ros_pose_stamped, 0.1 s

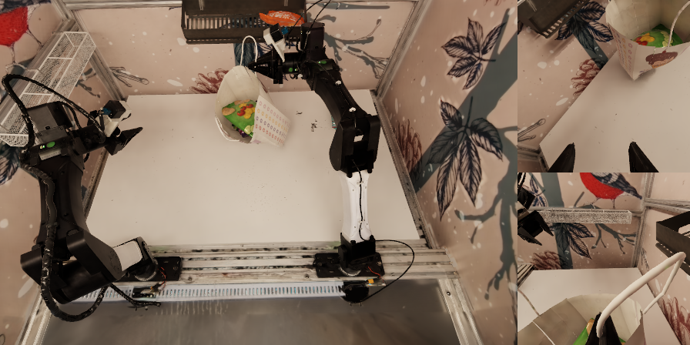R 505 -29 338, 3 100 -7, 100 -3 1, 2. L 323 302 306, 75 -53 -38, -66 -61 -45, 45. Camera -182 -43 855, 52 0 -85, -2 -100 -2
right_pose: {position: {x: 0.5045, y: -0.0294, z: 0.3383}, orientation: {x: -0.524, y: -0.511, z: -0.493, w: 0.471}}
right_gripper: {position: 0.0020}
left_pose: {position: {x: 0.3230, y: 0.3020, z: 0.3057}, orientation: {x: 0.704, y: -0.443, z: 0.554, w: 0.031}}
left_gripper: {position: 0.0453}

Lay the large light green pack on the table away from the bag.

right_pose: {position: {x: 0.4985, y: -0.0303, z: 0.3621}, orientation: {x: -0.475, y: -0.544, z: -0.524, w: 0.451}}
right_gripper: {position: 0.0003}
left_pose: {position: {x: 0.3229, y: 0.3020, z: 0.3056}, orientation: {x: 0.705, y: -0.443, z: 0.554, w: 0.031}}
left_gripper: {position: 0.0457}
